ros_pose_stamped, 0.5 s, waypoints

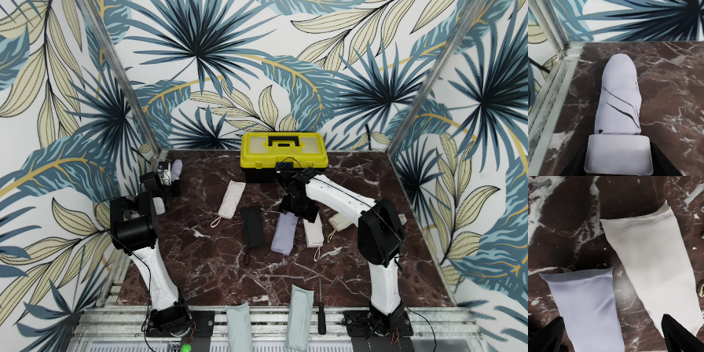R 337 -77 79, 10 -7 -99, -38 -93 3, 87. L 524 443 37, 86 4 -51, 3 -100 -2, 52. Camera -110 61 881, 62 -1 -78, 0 -100 1
right_pose: {position: {x: 0.3373, y: -0.0771, z: 0.0788}, orientation: {x: 0.980, y: -0.190, z: 0.057, w: 0.027}}
right_gripper: {position: 0.0873}
left_pose: {position: {x: 0.5239, y: 0.4432, z: 0.0373}, orientation: {x: -0.870, y: -0.010, z: -0.493, w: 0.015}}
left_gripper: {position: 0.0522}

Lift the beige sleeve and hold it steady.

right_pose: {position: {x: 0.3611, y: -0.2129, z: 0.1122}, orientation: {x: 0.925, y: -0.368, z: 0.085, w: 0.044}}
right_gripper: {position: 0.0884}
left_pose: {position: {x: 0.5195, y: 0.4429, z: 0.0225}, orientation: {x: -0.874, y: -0.019, z: -0.485, w: 0.010}}
left_gripper: {position: 0.0782}
